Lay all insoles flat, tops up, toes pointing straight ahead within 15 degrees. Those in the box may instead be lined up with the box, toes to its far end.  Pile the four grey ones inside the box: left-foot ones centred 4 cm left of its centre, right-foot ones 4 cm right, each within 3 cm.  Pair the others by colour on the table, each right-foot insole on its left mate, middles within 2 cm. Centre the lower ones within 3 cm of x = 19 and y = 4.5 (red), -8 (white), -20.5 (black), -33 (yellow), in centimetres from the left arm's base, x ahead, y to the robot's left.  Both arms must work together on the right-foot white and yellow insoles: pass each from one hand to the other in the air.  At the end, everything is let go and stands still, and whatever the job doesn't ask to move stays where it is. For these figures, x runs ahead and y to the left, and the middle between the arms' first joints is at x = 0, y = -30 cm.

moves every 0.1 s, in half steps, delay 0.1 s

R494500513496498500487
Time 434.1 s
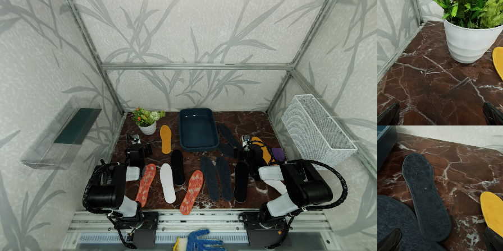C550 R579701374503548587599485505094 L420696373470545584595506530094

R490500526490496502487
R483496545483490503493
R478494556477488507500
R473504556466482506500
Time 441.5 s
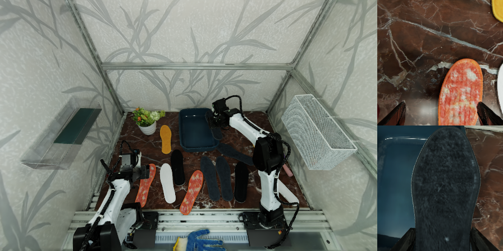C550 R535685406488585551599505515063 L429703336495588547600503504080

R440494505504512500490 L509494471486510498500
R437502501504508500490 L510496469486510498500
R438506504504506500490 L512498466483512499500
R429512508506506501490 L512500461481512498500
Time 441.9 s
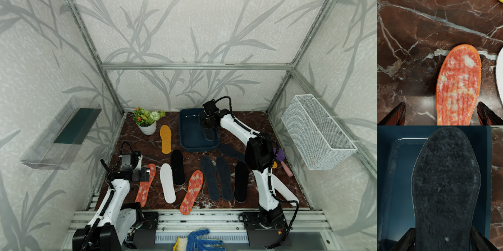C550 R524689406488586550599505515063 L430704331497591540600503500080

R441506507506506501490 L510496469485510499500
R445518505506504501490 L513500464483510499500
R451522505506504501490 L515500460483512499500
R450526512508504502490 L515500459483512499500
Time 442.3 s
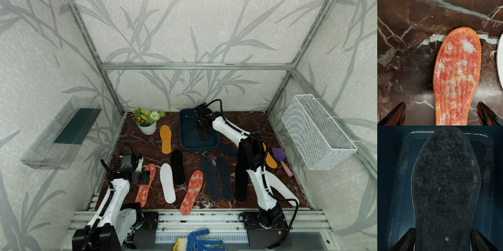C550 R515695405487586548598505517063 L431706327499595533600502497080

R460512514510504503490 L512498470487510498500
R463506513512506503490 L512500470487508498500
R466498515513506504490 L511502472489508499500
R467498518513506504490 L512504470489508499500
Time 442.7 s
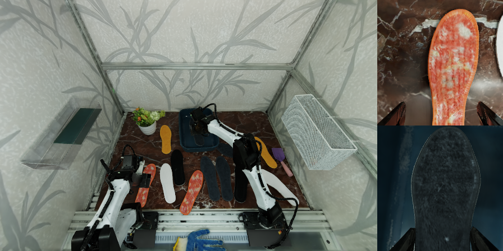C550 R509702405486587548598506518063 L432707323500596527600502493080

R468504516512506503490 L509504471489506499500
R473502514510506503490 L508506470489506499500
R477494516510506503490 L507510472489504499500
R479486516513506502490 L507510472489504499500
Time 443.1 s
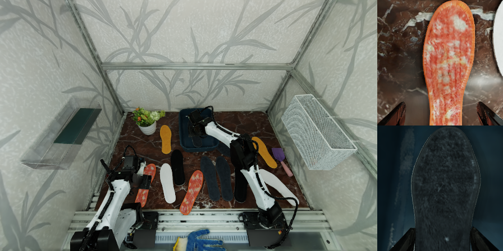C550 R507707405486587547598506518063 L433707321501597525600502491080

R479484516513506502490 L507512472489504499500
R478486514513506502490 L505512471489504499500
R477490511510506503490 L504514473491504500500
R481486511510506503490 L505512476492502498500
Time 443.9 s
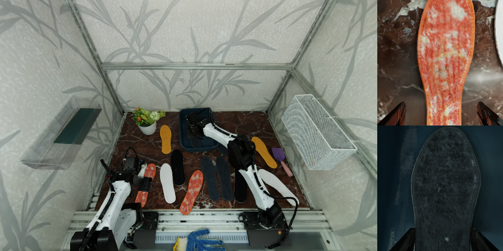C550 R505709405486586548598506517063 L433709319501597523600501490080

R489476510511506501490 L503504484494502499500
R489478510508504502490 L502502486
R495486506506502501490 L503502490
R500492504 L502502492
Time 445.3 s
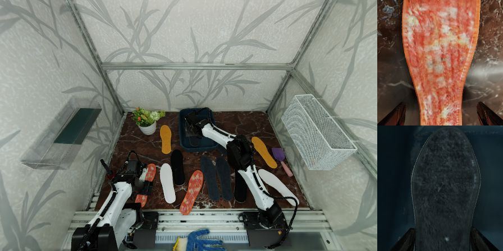C550 R503709408489582555599503515063 L434715315502599517599500488080

R500536496500494491490 L499510521509498500500
R499522497501496494490 L498508519509498500500
R500518496500496496490 L499510515506498501500
R501518494498496495516 L498510513
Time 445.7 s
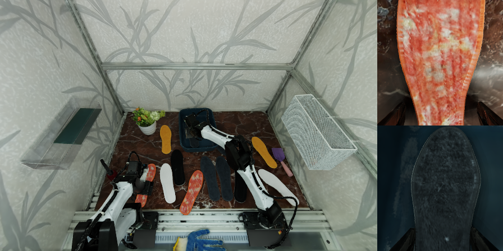C550 R503711409490582556599501516064 L434717317502598519599501488080

R500520491498496495516 L498510513
R502506492498496495513 L497510512
R502490492498496495500 L497510510
R511464477 L497510510
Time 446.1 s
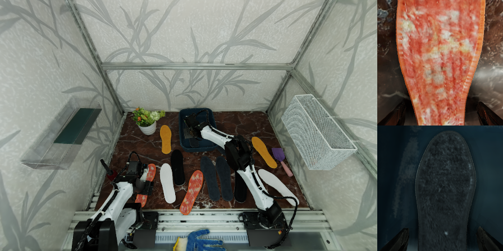C550 R503712408490582557599500517077 L434717317502598520599501488080

R523440462 L497510510
R523434460 L497510510
R523406456 L497510510
R522394455505500504500 L497512510
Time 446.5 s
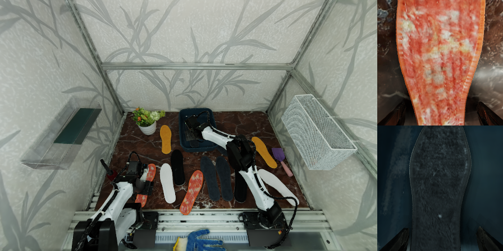C550 R506709403492584554598498518077 L434717317502598520599501488080

R528396440 L497512510
R521416457 L497512510
R521430446 L497512510504496500461
R525444434 L497512510504496500461
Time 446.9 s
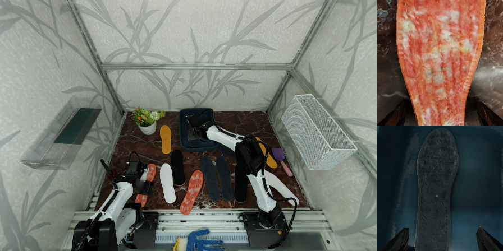C550 R509698396491583555598499519077 L435717317502598520599500488062

R532446415497504501500 L497508507502496501479
R520444441 L497508505502496501486
R517444442501506507500 L497508505502496501486
R523458433499506506500 L497508505502498501486
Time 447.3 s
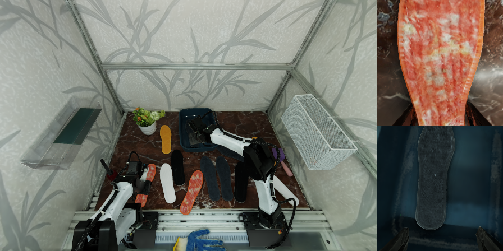C550 R512694386491584554598498519077 L434717318502598521599501488055

R531472413496506503500 L497508505
R522468435498506504500 L497508505
R519468436499506506500 L497498505
R524476432499506506500 L497488505
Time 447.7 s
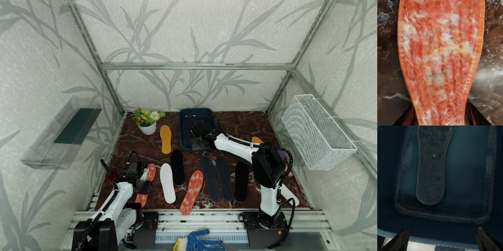C550 R516693373492585551598498519077 L434717318502598521599501488055

R532488414496506505500 L497478505
R520482434498506504500 L498480504
R518482440499508506500 L497470507
R523492433497508505500 L494462513504496500490
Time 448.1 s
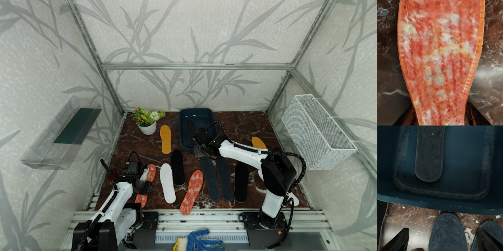C550 R518693363492586550598498519077 L434716316502598519599501488055

R532502415494508504500 L491454514506496501490
R524496436496506505500 L494462513504496500490
R522498440497508505500 L486462511504494500490
R526506437496508503500 L480462510504492500490
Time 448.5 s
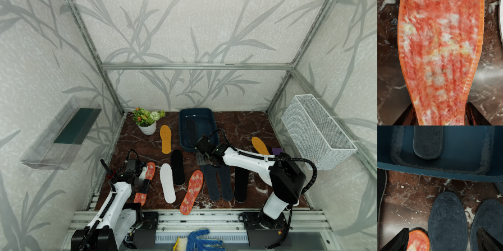C550 R521696352492588547598499518077 L434712317502598521599501489055

R530516419495508502500 L472452513507490499490
R520506439496506503500 L480458515507494499490
R522510444497508505500 L473470514503494499490
R524514445497510505500 L467482513500494500490
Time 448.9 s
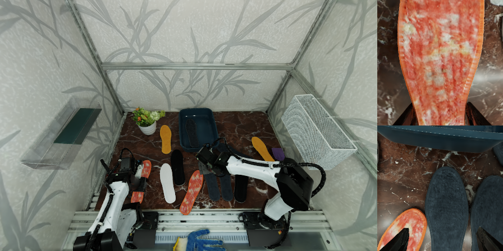C550 R524701340493590544598498518077 L429707318501597523600500495055

R526522437496508503500 L460484514499492502490
R519510456498508504500 L473484516
R513506468502508505500 L479490516504498502490
R514504476502508505500 L481494517504498502490
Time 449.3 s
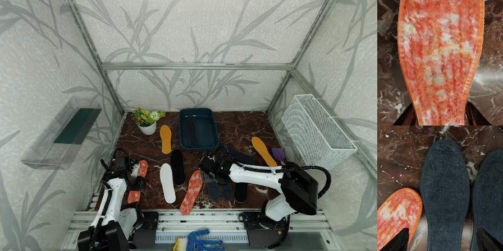C550 R527705332494591542598498518077 L426707318500598520600500497055

R514508471502506505500 L478498518504494502490
R513506473502506505500 L480498519504496500490
R511502481503506504500 L481496522506496501490
R509498486503506504500 L483496521508498502490
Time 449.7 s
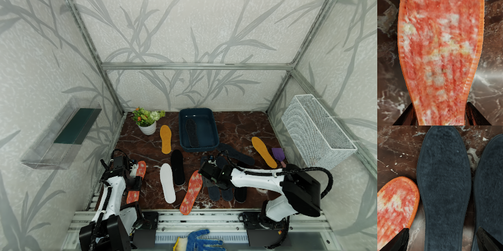C550 R528708328494591541598499518077 L424708318500598518600500500055

R510498489503506504500 L486496520508498502490
R512502488503506504500 L487498518505498503490
R513504486501506503500 L487502514
R512502488501506503500 L487504514
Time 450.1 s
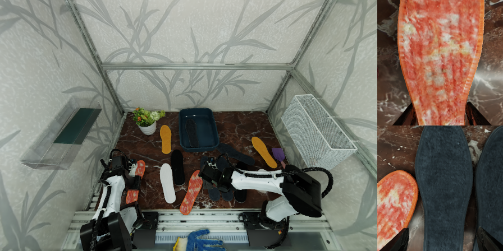C550 R529710326494591542599499517077 L423709319500598519600500500055

R510498494503506504500 L488500512
R509494495 L490500511
R508490497 L492500507
R507488499 L492500507
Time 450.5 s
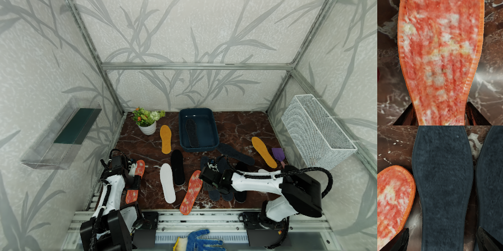C550 R529711325494591542599499516077 L422709320500598519600500500055

R507490499 L492500507
R509490500 L495500506
R509492500 L496500505
R508496497
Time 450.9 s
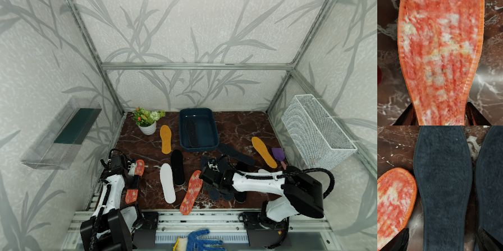C550 R529709325492590543599501515077 L422709320499598520600501500055

R508500497
R508504497
R505502498
hold
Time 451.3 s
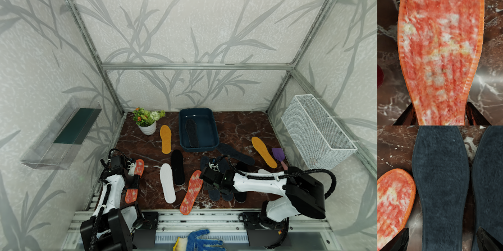C550 R530709325493590543599500514077 L421709321499598520600501501055

hold
hold
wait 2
R496508503500498500491
R495516506498498499491
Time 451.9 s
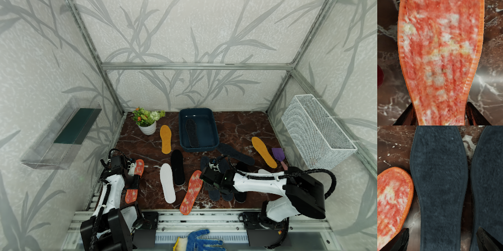C550 R530709325494590543599500514074 L421709320499598520600501501055

R495524506498498499495
R493532505
R494534504
R494532504
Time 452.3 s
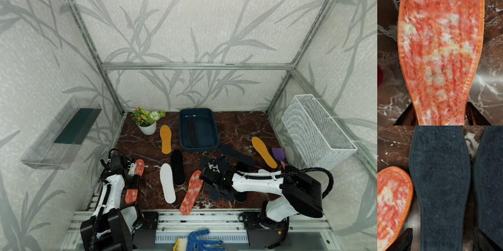C550 R530712325494590543599499514069 L421709320499598520600501501055

R494526504
R494524504
R494522504
R495522502
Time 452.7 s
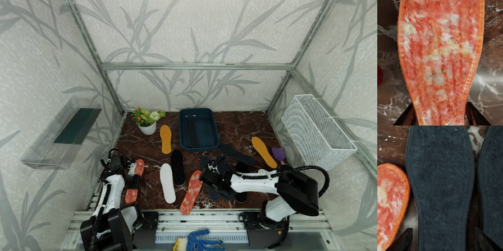C550 R529715325494590543599500514069 L421709320499598520600501501055

R496522503
R496522503
R496520503
R496518503
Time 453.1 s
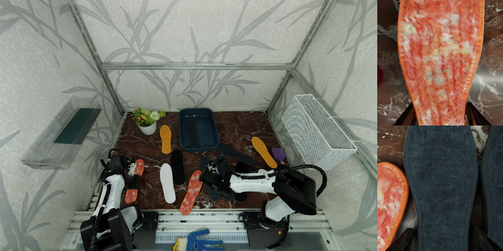C550 R529716325494590543599500514069 L421709320499598520600501501055

R497514501 L503516499496502498490
R499514502 L503532499493504497490
R499514502 L503538499493504497490
R499514502 L504536502497504496490
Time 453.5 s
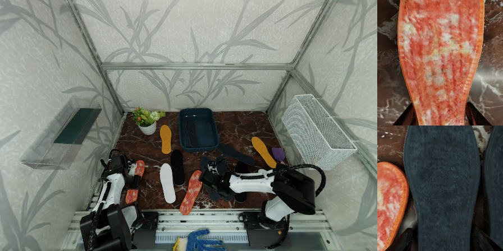C550 R529717325493590543599500515069 L422714319501599515600499499055

R500512500498498499475 L500522509
R501512498498500499475 L500514509
R502512496496500500483 L500506509
R503512495496500500484 L500504504
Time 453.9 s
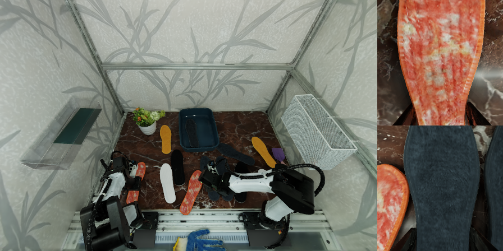C550 R528717326493589544599500515061 L422716320501599516600499499055

R503496495496500500484 L501504503500500500516
R503480495 L502504501500500500516
R501452485 L504490500500500500513
R500428476 L503476499
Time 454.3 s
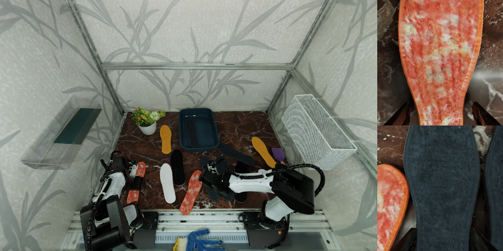C550 R529716325495590543599499515061 L421716320501599516600499499070

R493422477 L503472499
R492422480 L505466503
R496436480 L507466503
R500442482 L511468501
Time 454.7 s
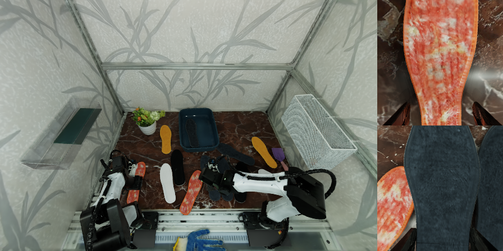C550 R529706324494590543599499516061 L422713321501599517600499498070

R498444486 L509472500
R498450490 L509476500
R497454492 L506478501
R495458491 L506478501
